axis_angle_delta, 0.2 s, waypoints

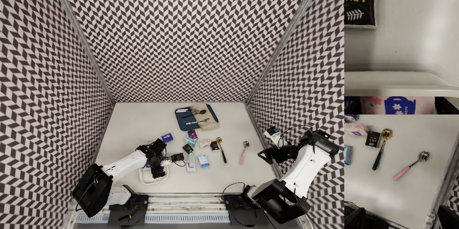R 183 -395 233, 44 20 -88, 38 -92 -2, 89. L 169 140 44, 5 -25 -97, -98 -21 1, 80. Camera -113 69 885, 63 0 -77, 0 -100 -1

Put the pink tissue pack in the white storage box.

right position: -0.1 0.1 0.0; rotation: 0.39 0.66 -0.65 0.4
left position: 0.0 0.0 5.0; rotation: -0.57 0.73 -0.37 0.1; gripper: 8.0
